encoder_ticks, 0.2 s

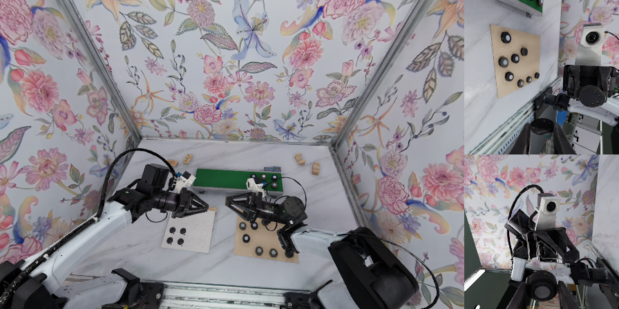R joints 30 90 27 74 -52 103, 243 -12 241, 13 98 14, -5 15 -99, 30. L joints -20 72 51 -31 53 -43, 232 81 211, 9 -87 -48, 2 -48 88, 24. Camera -44 -36 809, 65 4 -76, 6 -100 -1
2389,3068,2356,2894,1455,3222,30,1819,2864,2627,1692,2650,1558,24

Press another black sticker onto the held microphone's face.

2389,3067,2354,2890,1454,3217,19,1824,2863,2622,1822,2744,1480,20
